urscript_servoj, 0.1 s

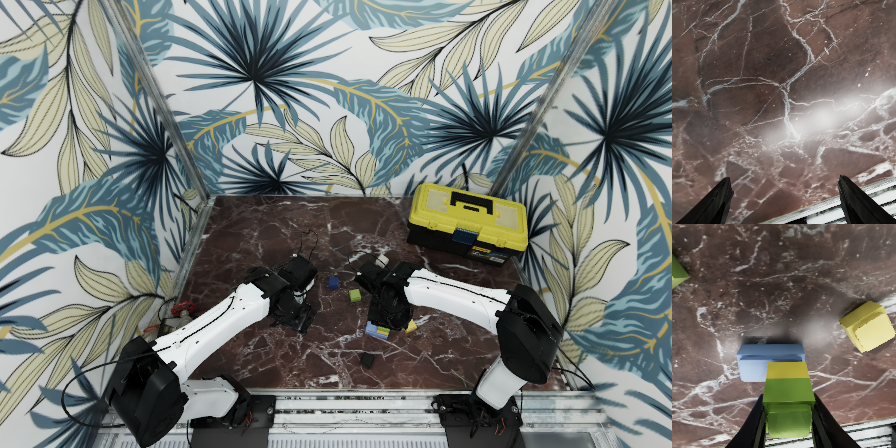R joints 49 97 67 -60 1 64, 195 -83 67, -1 0 -100, -26 -96 0, 31. L joints -38 74 56 -62 -3 -12, 197 164 110, 15 -6 -99, -43 -90 -1, 78. Camera -111 60 885, 63 -1 -78, -1 -100 1
servoj([0.8506, 1.6953, 1.1761, -1.0504, 0.0184, 1.1129]) # right
rq_move(170) # right
servoj([-0.6568, 1.2993, 0.9718, -1.0738, -0.0517, -0.2142]) # left
rq_move(41) # left

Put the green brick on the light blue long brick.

servoj([0.8514, 1.7079, 1.1781, -1.0478, 0.0240, 1.1153]) # right
rq_move(216) # right
rq_move(40) # left
